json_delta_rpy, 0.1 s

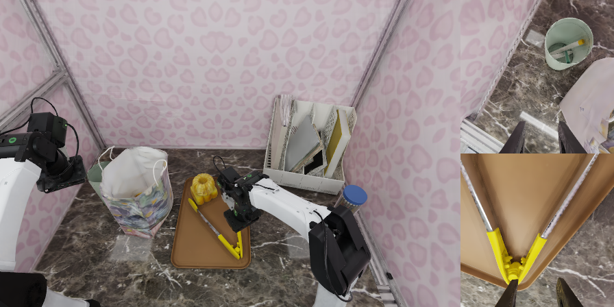R 284 -94 97, 9 3 -100, 52 -85 2, 39. L 312 390 288, 37 27 -89, 48 -87 -6, 35. Camera -91 -45 810, 71 -1 -71, 0 -100 2

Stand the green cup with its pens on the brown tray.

{"right": {"position": {"x": 3.3, "y": -27.9, "z": 2.6}, "rotation": {"roll": 1.0, "pitch": -2.3, "yaw": -4.9}, "grip": 0.43}, "left": {"position": {"x": 20.6, "y": 9.0, "z": -14.0}, "rotation": {"roll": -1.0, "pitch": 2.4, "yaw": 1.8}, "grip": 0.37}}
